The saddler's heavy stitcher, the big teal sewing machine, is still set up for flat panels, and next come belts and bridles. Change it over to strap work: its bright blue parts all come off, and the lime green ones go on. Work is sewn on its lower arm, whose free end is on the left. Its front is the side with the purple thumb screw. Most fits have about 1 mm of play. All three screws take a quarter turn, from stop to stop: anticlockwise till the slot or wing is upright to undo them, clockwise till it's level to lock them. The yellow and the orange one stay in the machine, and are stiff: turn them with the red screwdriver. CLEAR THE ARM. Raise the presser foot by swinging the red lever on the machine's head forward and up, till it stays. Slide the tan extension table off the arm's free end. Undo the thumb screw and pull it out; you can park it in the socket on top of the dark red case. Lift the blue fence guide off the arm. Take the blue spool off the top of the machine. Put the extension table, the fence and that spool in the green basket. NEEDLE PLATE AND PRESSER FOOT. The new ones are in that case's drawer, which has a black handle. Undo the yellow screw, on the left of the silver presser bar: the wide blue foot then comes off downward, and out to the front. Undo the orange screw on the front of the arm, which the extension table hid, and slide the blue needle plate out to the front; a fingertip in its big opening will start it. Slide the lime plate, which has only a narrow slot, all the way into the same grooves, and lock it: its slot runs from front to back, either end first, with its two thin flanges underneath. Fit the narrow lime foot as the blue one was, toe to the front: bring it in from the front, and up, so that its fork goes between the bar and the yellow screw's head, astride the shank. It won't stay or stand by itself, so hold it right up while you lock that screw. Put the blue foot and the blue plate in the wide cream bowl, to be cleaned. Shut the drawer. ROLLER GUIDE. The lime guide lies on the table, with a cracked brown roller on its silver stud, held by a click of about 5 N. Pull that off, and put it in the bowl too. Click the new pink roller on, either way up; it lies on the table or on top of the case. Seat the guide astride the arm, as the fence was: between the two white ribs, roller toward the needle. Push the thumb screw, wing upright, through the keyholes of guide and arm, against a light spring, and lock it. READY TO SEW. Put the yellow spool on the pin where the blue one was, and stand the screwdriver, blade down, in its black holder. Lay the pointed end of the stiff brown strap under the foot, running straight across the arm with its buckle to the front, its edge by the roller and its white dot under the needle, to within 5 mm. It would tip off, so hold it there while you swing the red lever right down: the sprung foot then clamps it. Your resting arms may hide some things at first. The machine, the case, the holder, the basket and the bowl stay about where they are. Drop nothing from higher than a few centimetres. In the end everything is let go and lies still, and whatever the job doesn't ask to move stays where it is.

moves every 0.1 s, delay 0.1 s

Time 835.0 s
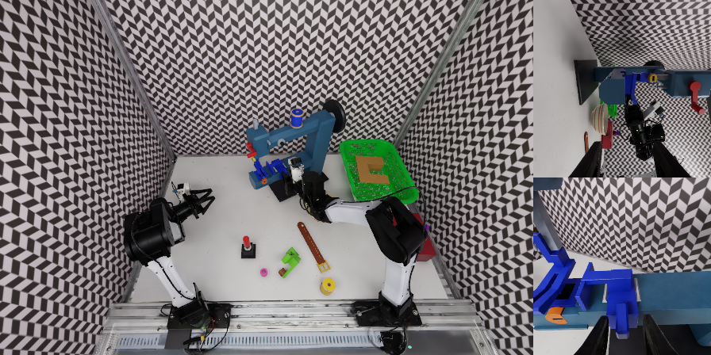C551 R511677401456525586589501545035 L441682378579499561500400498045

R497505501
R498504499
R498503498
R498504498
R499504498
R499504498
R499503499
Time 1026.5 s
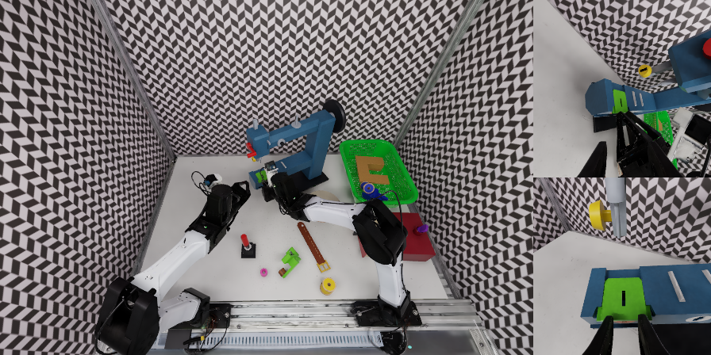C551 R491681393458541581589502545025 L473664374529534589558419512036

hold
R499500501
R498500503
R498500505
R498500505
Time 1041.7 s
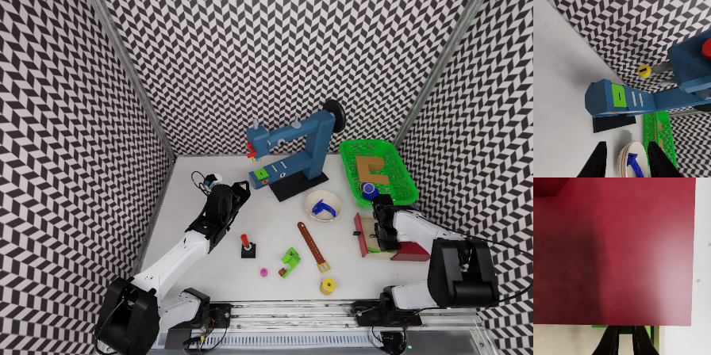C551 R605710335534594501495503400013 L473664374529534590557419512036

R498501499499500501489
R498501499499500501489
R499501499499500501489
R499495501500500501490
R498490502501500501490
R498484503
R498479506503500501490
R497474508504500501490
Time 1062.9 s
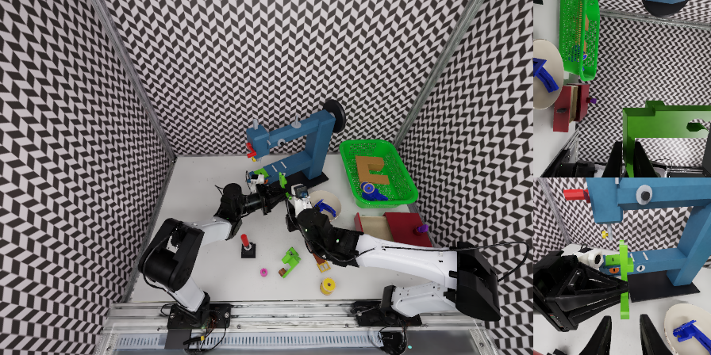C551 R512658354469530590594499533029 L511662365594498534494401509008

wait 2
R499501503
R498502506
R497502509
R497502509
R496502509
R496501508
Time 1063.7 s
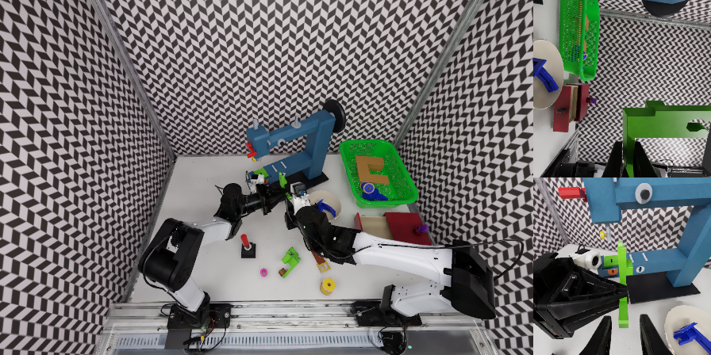C551 R512659357470530590595499532029 L511662365594498534494401509008

R496501506
R497500503
R498499502
hold
hold
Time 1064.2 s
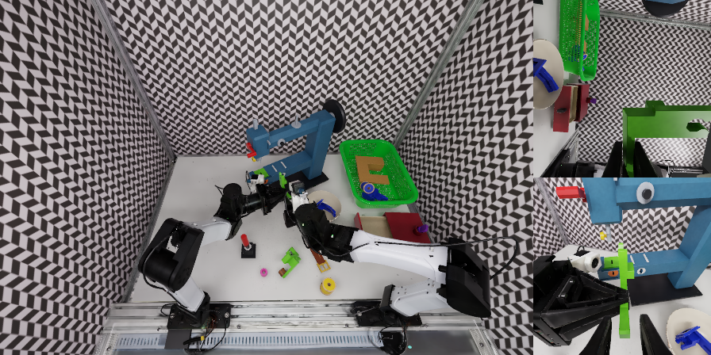C551 R511659358469530590595499532029 L511662365594498534494401509008

R499500501500499500471
R499501500500499500471
R500501500500500500489
R500501500500500500493
R500501500500500500493
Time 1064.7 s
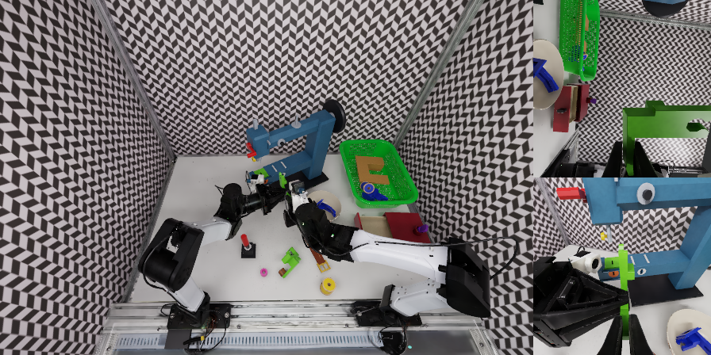C551 R511659358469530590594499533008 L511662365594498534494401509008

R500501500500500500493
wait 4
L500500500500500500518
L500500500500500500518
L500500500500500500515
hold
hold
hold
L494499498
L487499495501499500500
L483499493
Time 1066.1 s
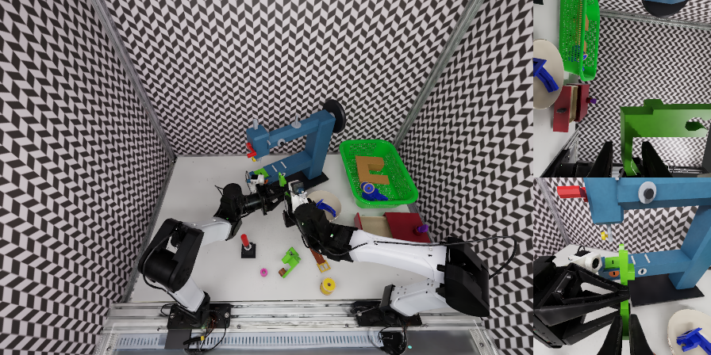C551 R510659359469530590594499533008 L511662365594497534494401509025

L481500494
L475501494
L470502492500500501500
L472505490497499505500
L478507489494499510500
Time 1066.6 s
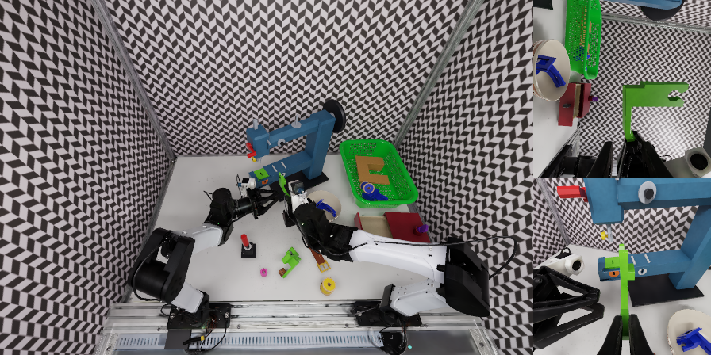C551 R510659359469530590594499533008 L500662361593498536494401509025

L486514488490499515500
L489525487485498520500
L489530490482496522500
L488529491481495524500
L486528492481494525500
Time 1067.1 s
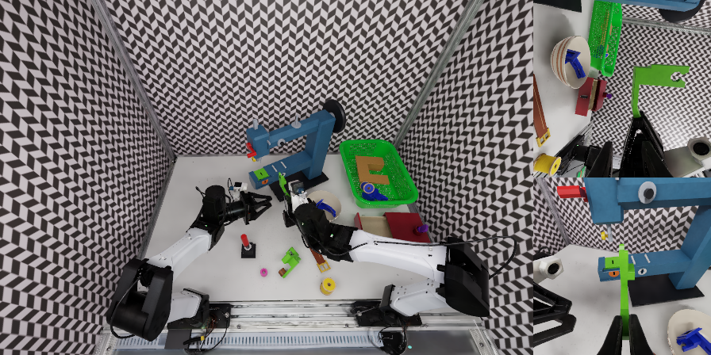C551 R510659359469530590594499533009 L496663356591517537510402519025

L485528490481494525500
L484528488481495525500
L483528486480495526500
L482526485481495526500
L481524484481495526500
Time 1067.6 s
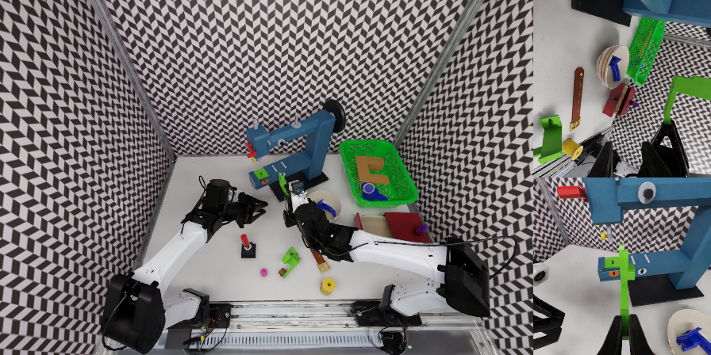C551 R511659358469530590594499533009 L492669353578550537535415540025

L478526483481495526531
L477526483480495526531
L476526483480495526517
L476523482480496526500
L475521482480496526500
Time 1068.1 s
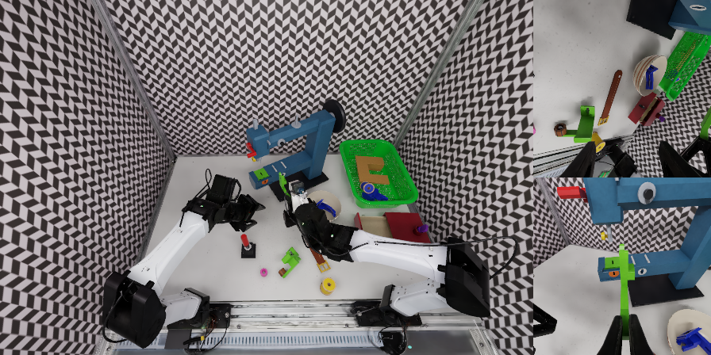C551 R511659358469530590594499533009 L486674348560575529553437557055

L474519481480496526500
L474519480480496526500
L473519479480495526500
L474519480480495525500
L475518482482495523500
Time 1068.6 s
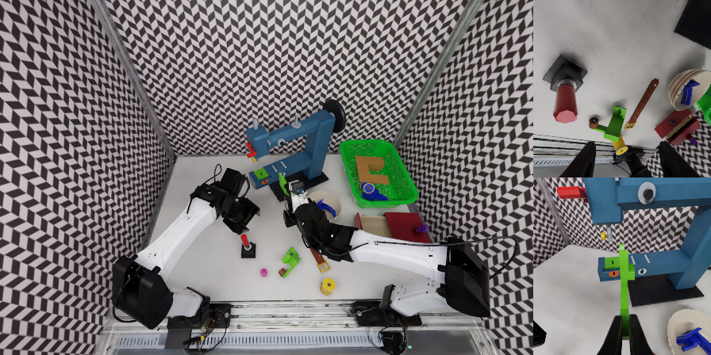C551 R511659358469530590594499533009 L481678343539591516564461566055

L478516484484495521500
L480513485486495518500
L483511486488496516500
L484510488488496514500
L485509488489496514500
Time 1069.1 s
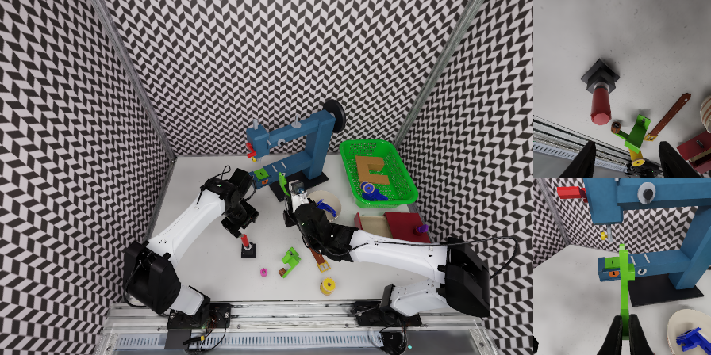C551 R511659358469530590594499533009 L476683340520598504567483572055

L485509489489496514500
L487507490491497511500
L489505492492497509500
L491503493494497507500
L492502494494498506500
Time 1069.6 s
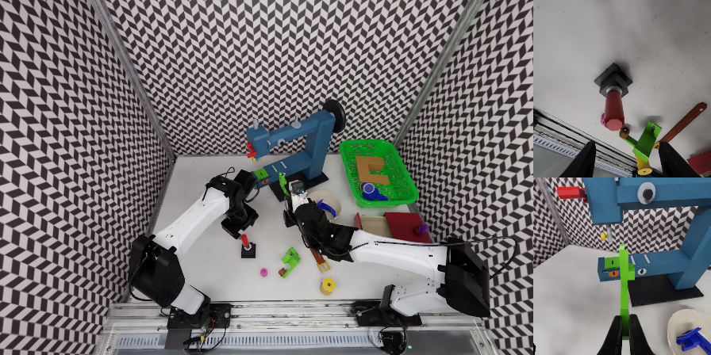C551 R511659358469530590594499533009 L474684338513599500567491574055

L493502494494498505500
L493502494494498505500
L494502495495498504500
L495502496497499503500
L496500497
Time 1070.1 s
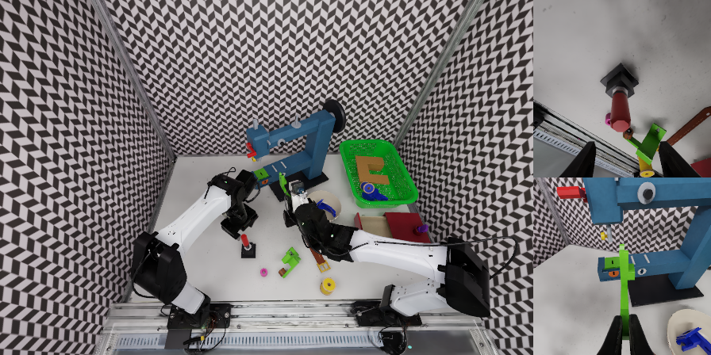C551 R511659358469530590594499533009 L472685337509599496566497575055

L498500499
hold
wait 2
L499510501500499500500
L498520502499499500500
L499519501
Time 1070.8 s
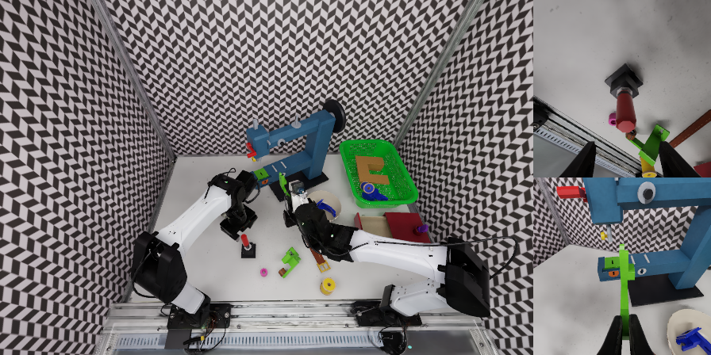C551 R511659358469530590594499533009 L472686337508600495566498575055

L500523500
L502522501
L503523500
L503518500
L503515501501500498500
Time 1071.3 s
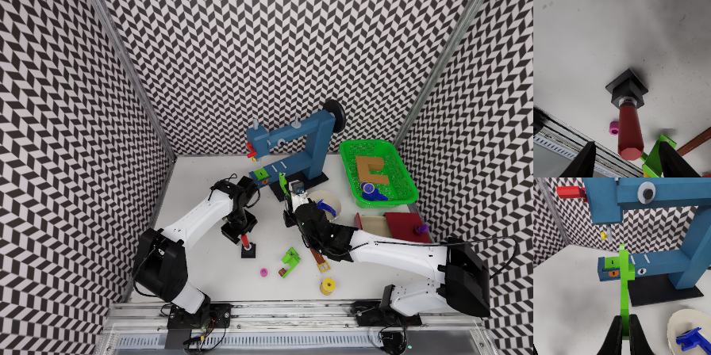C551 R511659358469530590594499533009 L471692336508599493565500576055

L503515501
L502515499
L503515499
L503515499
L503515499
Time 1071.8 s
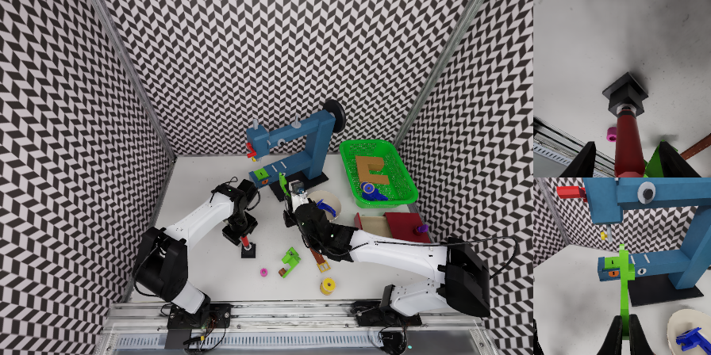C551 R511659358469530590594499533009 L472696337508600494565499576055

L503513498
L502510498
L502507498
L502507497
L502507497
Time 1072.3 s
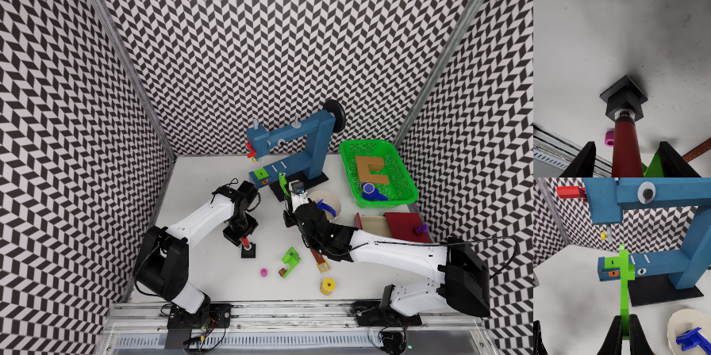C551 R511659358469530590594499533009 L472698337509600495565498576055

L502507496
L502505497
L502503498
L502501499
hold
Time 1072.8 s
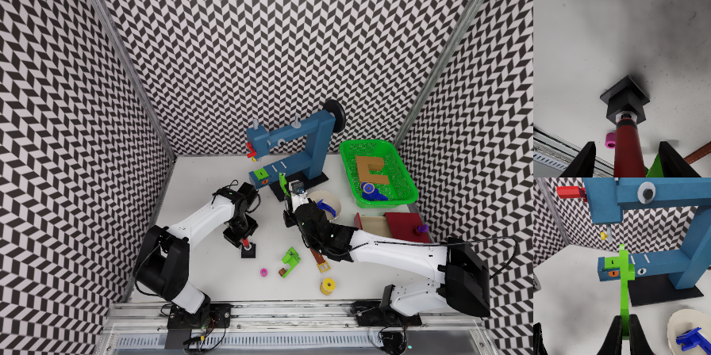C551 R511659358469530590594499533009 L472699336509599494565498576055

hold
hold
L500502499499501501500
L500504499
L500504499
L499502500
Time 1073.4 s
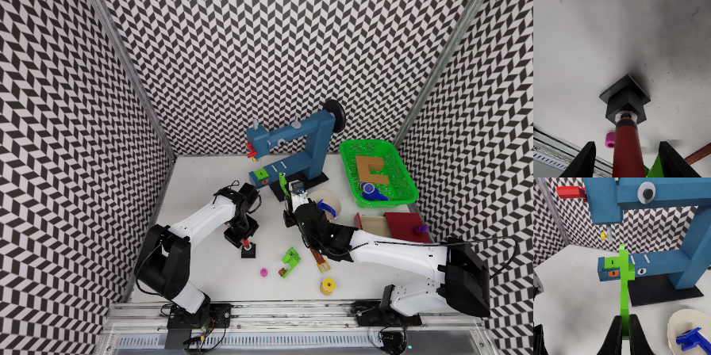C551 R511659358469530590594499533009 L473700336509599493566499575055

hold
hold
hold
L499500500500500500460
L499500500500500500460
L499500500500501500463
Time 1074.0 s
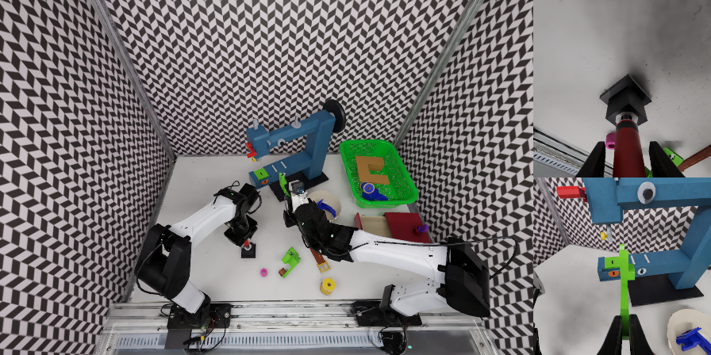C551 R511659358469530590594499533009 L473701336509599493566499575021

L499500500500500500479
L499500500500500500480
L499500500500500500480
L499493501501500500490
L500486502502500499490
L499480502
L499473503
L498469503
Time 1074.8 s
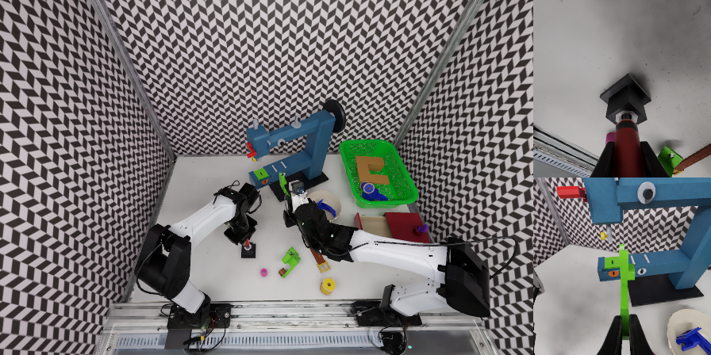C551 R511659358469530590594499533009 L473699336509599493566500575021

L498467502
L497467501
L496467501
L496468500
L496468500
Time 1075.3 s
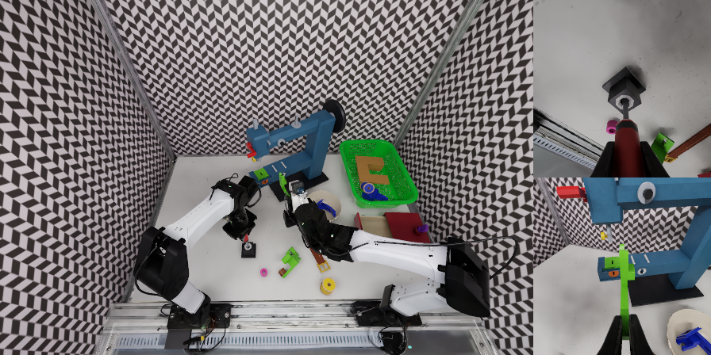C551 R511659358469530590594499533009 L473690337509599493566499575021

L496468499
L495468499
L495475498
L496482497
L496487497
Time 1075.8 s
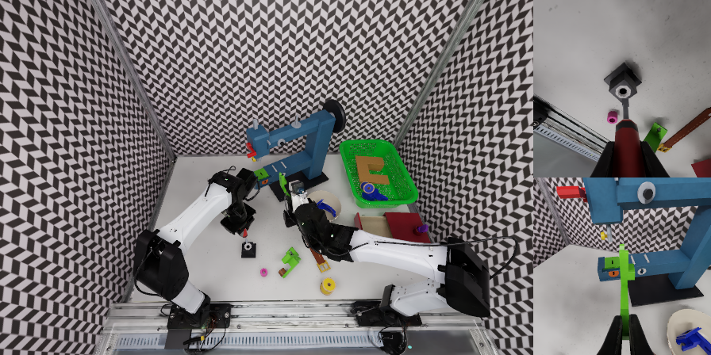C551 R511659358469530590594499533009 L472684337509599493566499575021

L497488499
L498488500503499499490
L498488501503499498490
L499489501503499498490
L499493501
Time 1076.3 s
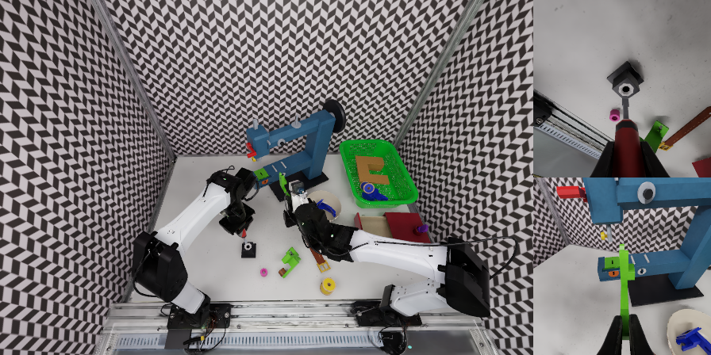C551 R511659358469530590594499533009 L471681337510599495565498576021

L500498500
hold
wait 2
R504507512498496498493 L505502504504498500490
R508514525495492497493 L509503507509496499490
R510520534494489495493 L512504511513495498490
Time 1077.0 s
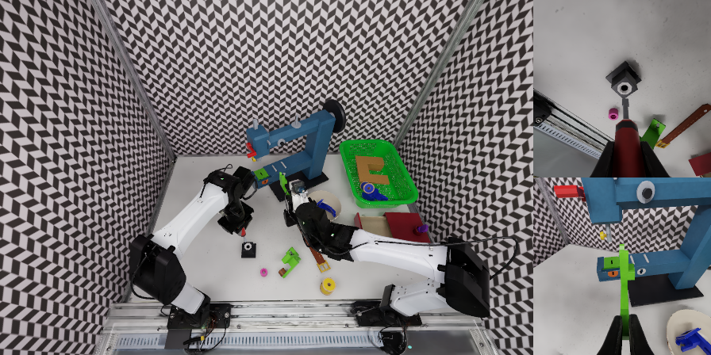C551 R513660362469532590594499533009 L472680337511599497564495576021

R502518524495488496493 L509504509512495499490
R498521520495484496493 L509504512513493499490
R499522520494481497493 L510506515514492499490
R506523526494479498493 L512506516516491498490
R504518521496483499493 L510505514513492498490
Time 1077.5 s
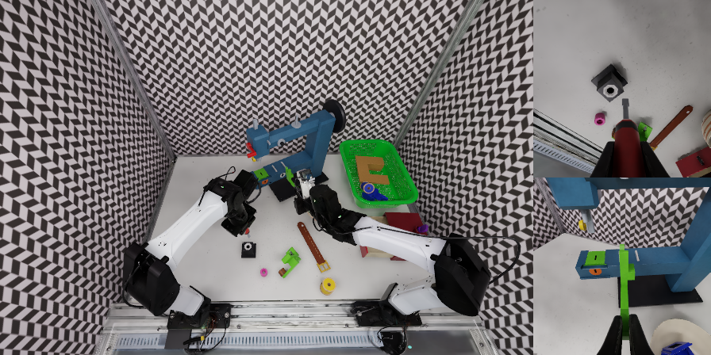C551 R522667375463540584591498542009 L475681339512599511560484578021

R504516516497481500493 L510504516514491498490
R505514513498479501493 L510504518515491498490
R513514517498477502493 L512505518517490498490
R510512514499482502493 L510503516515492498490
R496508504500484502493 L512503519518490497490
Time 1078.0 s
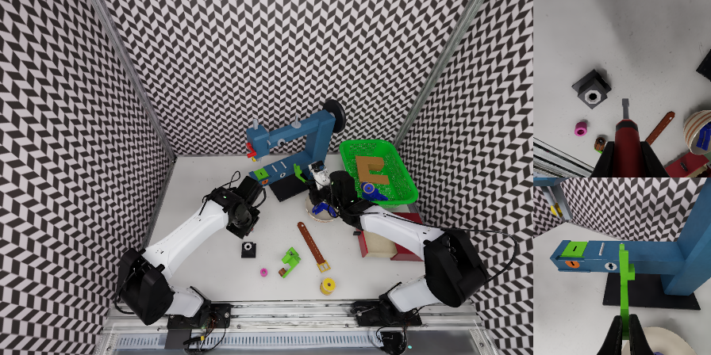C551 R534673385453545576585500552009 L478683342513596526554471579021

R483501496501487502493 L513503523522488496490
R482499494502489502493 L516504525526486495490
R486500497502492501493 L518502528528485494490
R488500498502494501493 L519498531530484493490
R489501499501495501493 L519494532531483492490
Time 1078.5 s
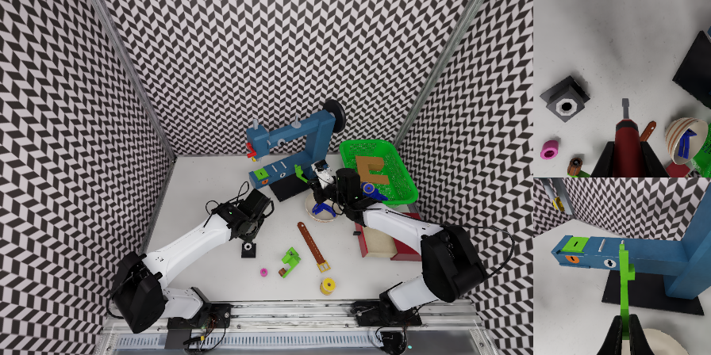C551 R532673384446544572581500559009 L483687347510587548545453576021

R491501499501496501493 L519492532531483492490
R495501499 L518490531532483491490
R498499500 L517492530531483491490
L516496527531482491490
L516496525530482491490
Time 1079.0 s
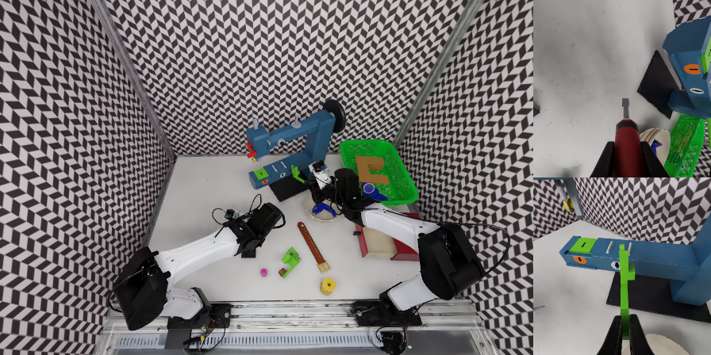C551 R530673384443542571578501562009 L488687354506569572533431564021

L515495523531482491490
L514492522531482490490
L512491520532482489490
L512488518532482489490
L512486516532483489490
